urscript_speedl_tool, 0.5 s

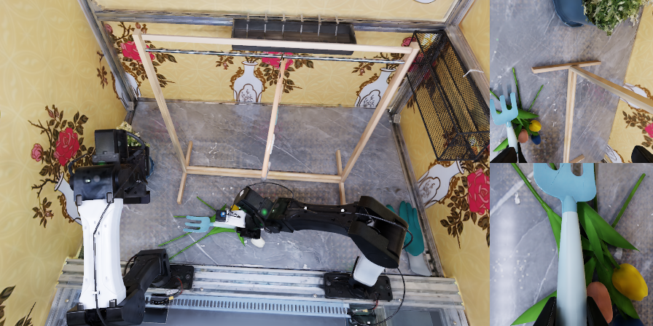R -16 919 339, -49 85 17, 6 -16 98, 24. L -261 678 390, 3 84 54, -4 -54 84, 92. Camera 981, 1 85 53, 100 -1 0

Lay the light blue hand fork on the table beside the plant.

speedl(in_tool([0.017, -0.006, 0.029, 0.02, -0.04, -0.07]), a=5) # right
rq_move(255) # right
speedl(in_tool([0.000, 0.000, 0.000, 0.00, 0.00, 0.00]), a=5) # left
rq_move(0) # left
